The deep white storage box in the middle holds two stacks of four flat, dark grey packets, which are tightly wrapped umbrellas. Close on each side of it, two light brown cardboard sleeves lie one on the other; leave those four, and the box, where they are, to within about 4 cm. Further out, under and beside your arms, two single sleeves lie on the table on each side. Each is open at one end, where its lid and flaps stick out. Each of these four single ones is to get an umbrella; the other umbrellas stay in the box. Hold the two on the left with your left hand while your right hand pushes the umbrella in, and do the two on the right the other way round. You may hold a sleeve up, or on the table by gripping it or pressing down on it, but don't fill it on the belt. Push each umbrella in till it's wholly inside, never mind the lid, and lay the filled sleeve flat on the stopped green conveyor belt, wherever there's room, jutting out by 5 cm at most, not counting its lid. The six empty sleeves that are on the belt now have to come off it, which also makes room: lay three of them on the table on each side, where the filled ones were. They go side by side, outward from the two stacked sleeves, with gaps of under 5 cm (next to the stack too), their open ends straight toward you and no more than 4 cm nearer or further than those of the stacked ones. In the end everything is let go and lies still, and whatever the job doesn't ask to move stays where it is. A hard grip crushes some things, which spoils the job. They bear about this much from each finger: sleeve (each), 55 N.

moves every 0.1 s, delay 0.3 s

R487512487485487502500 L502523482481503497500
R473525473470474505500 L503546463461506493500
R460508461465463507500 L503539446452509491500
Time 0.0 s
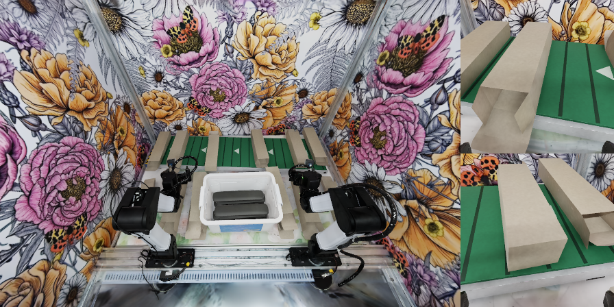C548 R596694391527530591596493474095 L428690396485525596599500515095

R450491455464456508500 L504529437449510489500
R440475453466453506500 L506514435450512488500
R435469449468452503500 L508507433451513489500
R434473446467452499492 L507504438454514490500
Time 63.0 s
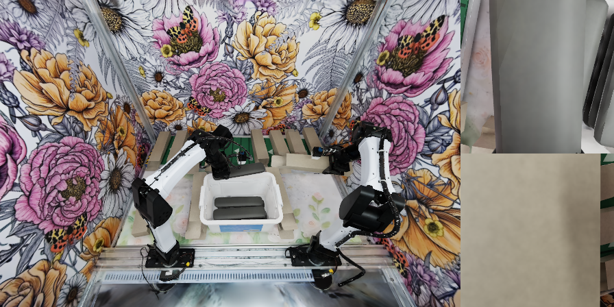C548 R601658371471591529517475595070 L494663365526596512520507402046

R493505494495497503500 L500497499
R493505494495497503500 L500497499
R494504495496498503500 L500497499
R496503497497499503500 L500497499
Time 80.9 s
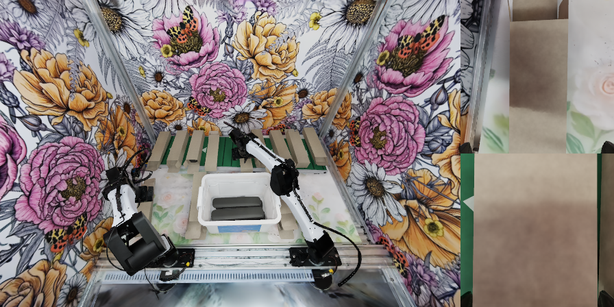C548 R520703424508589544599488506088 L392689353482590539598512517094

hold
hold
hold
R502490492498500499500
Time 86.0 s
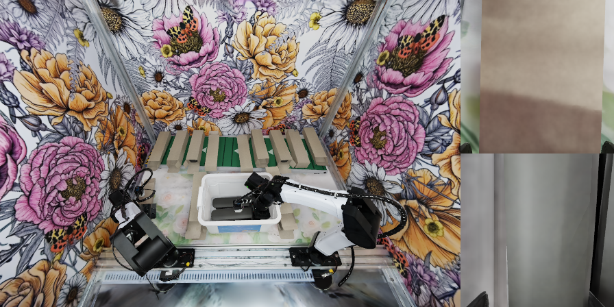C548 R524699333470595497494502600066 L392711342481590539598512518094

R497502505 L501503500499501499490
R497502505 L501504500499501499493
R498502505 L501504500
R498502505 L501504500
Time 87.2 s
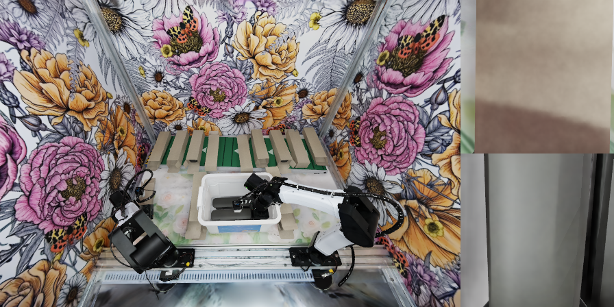C548 R523700334470595497495501600047 L391711343481590539598513517069

R504488497499500498492 L504496494499500498494
R509477494498500496490 L507492489498501497504
R510464493497500496490 L511485483498501495500
R509454493498500497490 L512479480497501495500
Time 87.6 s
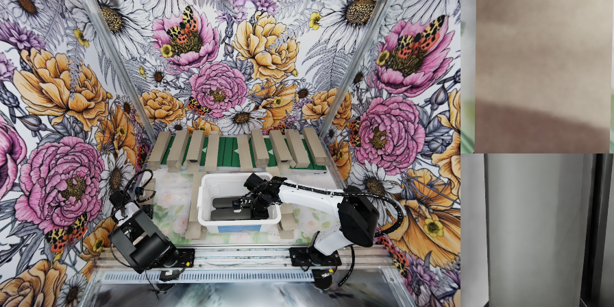C548 R522700334470595497495502600047 L391711343481590539598513517069

R508449494 L511468482498501496500
R508448493 L511459485498502496500
R508448495 L512451494499507497500
R507448496 L515447501499512498500
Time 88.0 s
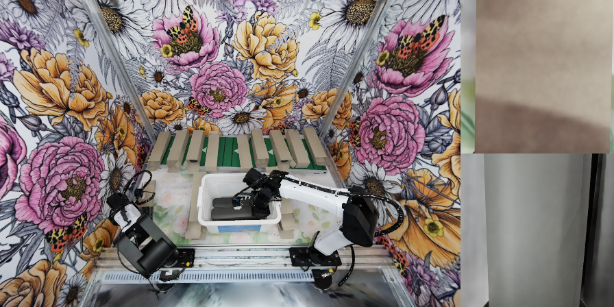C548 R523689333474596494495505600047 L394707337484591538598510517069

R506452505502501500490 L520451510499522498500
R505460513503503501490 L525457516499530499500
R506475525503505500490 L530464520499538499500
R506484532504507500490 L532468521499542499500
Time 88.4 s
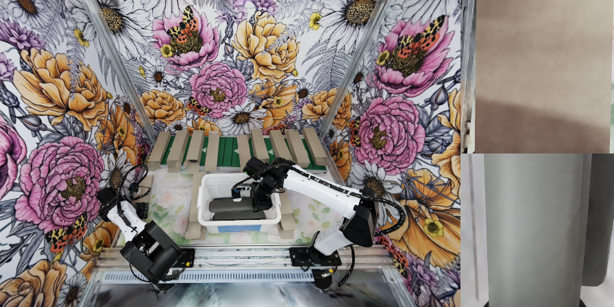C548 R522672334472596496495503600047 L394691338485590540599512509069

R505490537505507500490 L533468521499544500500
R504492539506507500490 L534467521500544500500
R504492539506507500490 L534466520500545500500
R504492539506507500490 L534467518500544500500
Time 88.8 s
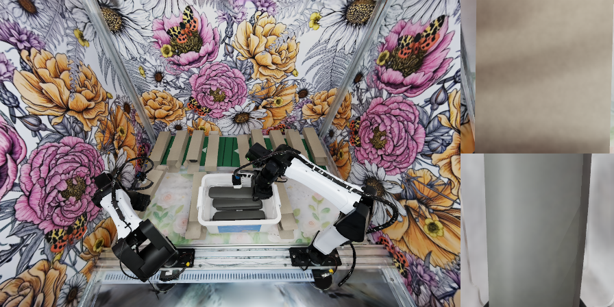C548 R523666343472596501505500600047 L401681347501591542595513470069

R504492538505507501490 L534467516500544500500
R504491537505506501490 L534468513499544499500
R502492530504504501490 L532469512499544499500
R499493522504503501490 L531471511499543500500
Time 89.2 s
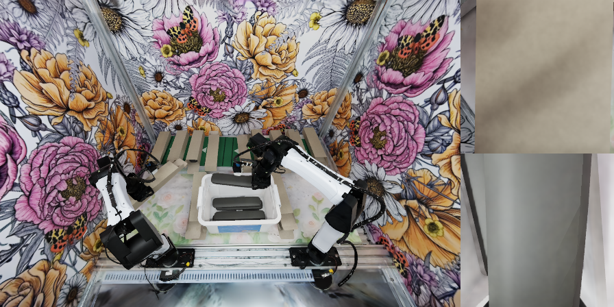C548 R524665356473596507515497599047 L408671356516591539572516433069

R498494510503500501490 L529476509499539501500
R499494503502499502490 L528480507499534501500
R500494501502499502490 L524486503499523500500
R500494501502499502490 L520491501498515499500
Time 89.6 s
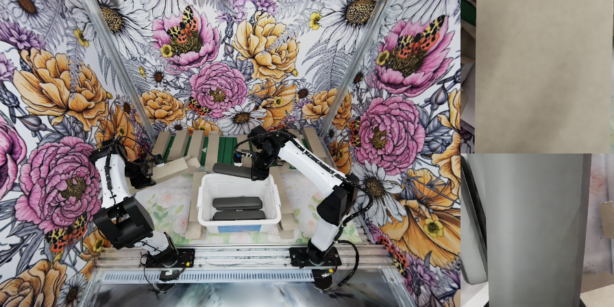C548 R524664364473596510520495598047 L414662365527591532537520409069

R500494501502499502490 L514494496498508498500
R499494501502499502490 L510495495498504498500
R499494501502499502490 L507496493497502498500
R499494501502499502490 L507495493497501497500
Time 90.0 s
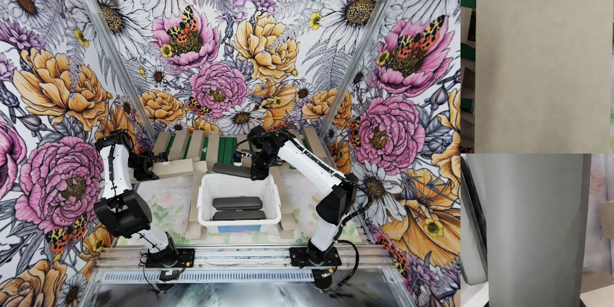C548 R524664364473596510520496598047 L418660368530591527518522404069

R499494501502499502490 L507495493497501497500
R499494501502498502490 L507495494497501498500
R499495500502499502490 L506496495498501498500
R499495500 L505498496
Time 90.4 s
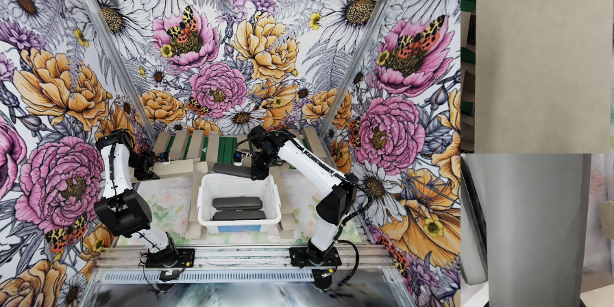C548 R525664364473596510520496598047 L419660368531591526517522404069

R499496499 L503500498
R499496499
R499498499
hold
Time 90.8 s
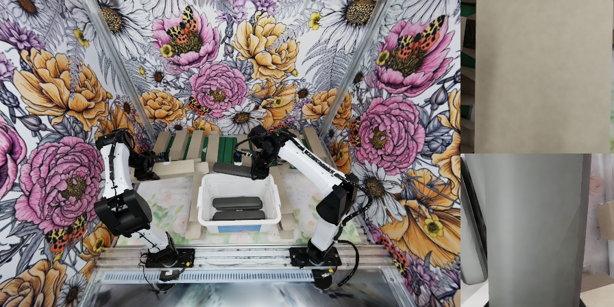C548 R525664364473596511520495598047 L420659366532591524517520403069

hold
hold
hold
hold
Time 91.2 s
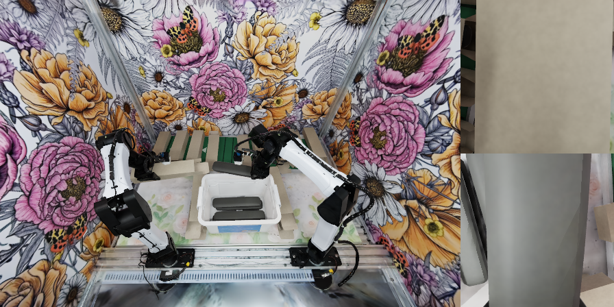C548 R524662364471595512520494598047 L420659366533591524517520403069

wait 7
R499502496499498499490 L506500501500502500500
R498502493499497498490 L513500502500505500500
R496501492499496498490 L519500502500508500500
R495501490499495498490 L522500502500509500500
R494501490499495498490 L523500501500509500500
R494501491499496499490 L523500501500509500500
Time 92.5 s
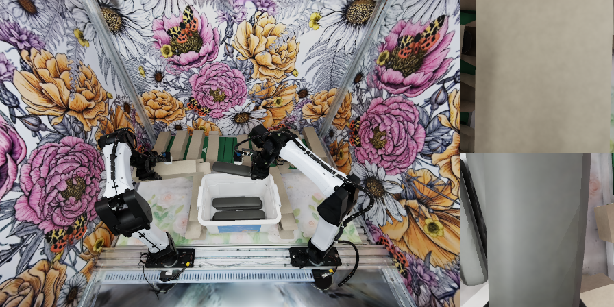C548 R524663364471595511519494598047 L424659367534591523512520403069

R494501491499496499490 L523500500500509500500
R493501491500496499490 L523500499500509500500
R493501490500496499490 L522500499500509500500
R494501491500496499490 L521500498500508500500
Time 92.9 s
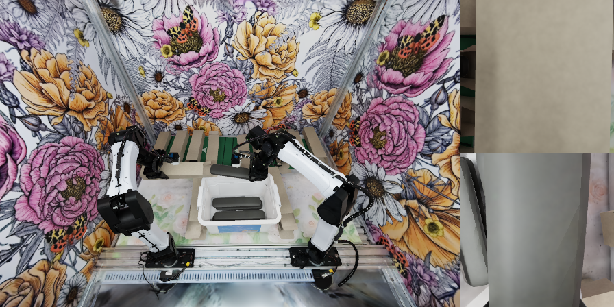C548 R522663361471595510515494599047 L432659368536591519501520402069

R496500494500497499490 L516500498500506500500
R498500496 L511500498500504500500
R499499498 L505500499
R500499498
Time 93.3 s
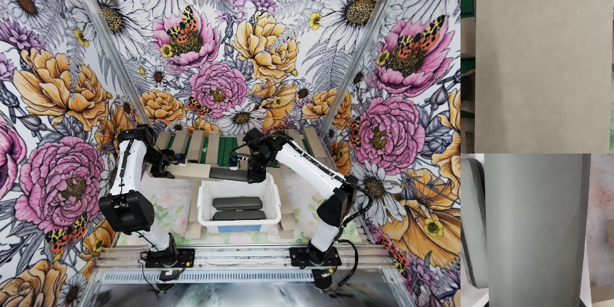C548 R520663359471595509512494599047 L439659368538591515491520402069

hold
hold
hold
hold
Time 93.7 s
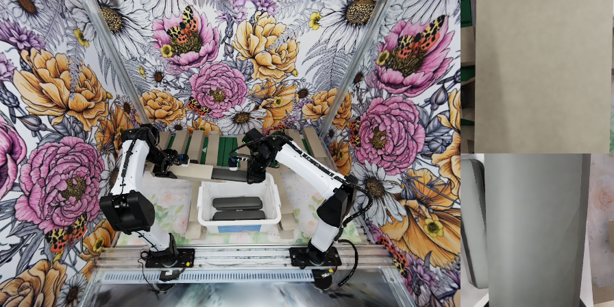C548 R519663359471595509511494599047 L441659368538591515489520403069

hold
hold
hold
hold
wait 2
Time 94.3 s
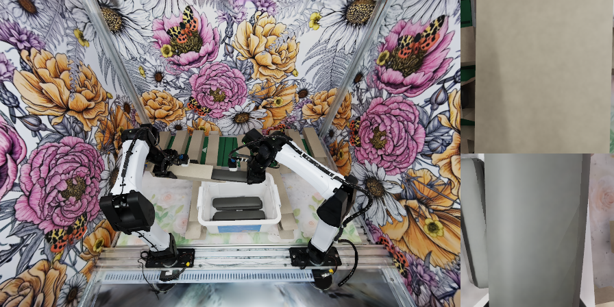C548 R519663358472596508510495599047 L441659368538591515489520403069

hold
R491499503 L500502500500500498500
R482500505502501500490 L501505500501501497500
R472503506 L501508500501500496500
R467511508 L500510500501501496500
R461514509499501500490 L499509500501500497500
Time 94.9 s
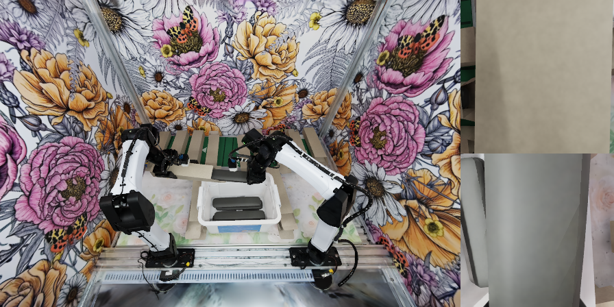C548 R518661358471595510509493599047 L441659368539591515489520403069

R460515509 L498508501501500497500
R461514509499502499490 L498508501501500497500
R461515508 L499509500501499496500
R462515507 L499509500501499496500
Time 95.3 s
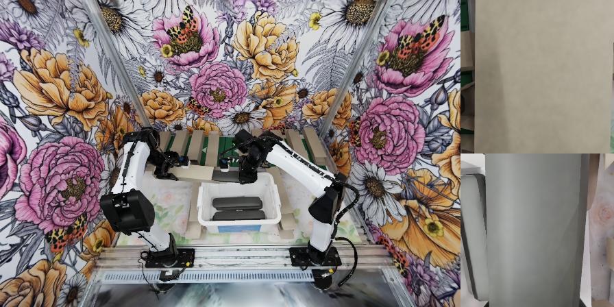C548 R510663358472596510508492599047 L442663368542590513489520403069

R464516506498502499490 L499509499500499496500
R469514506498502499490 L499506499
R472513506498502499490 L498505498499499499500
R478511506498502500490 L499503497
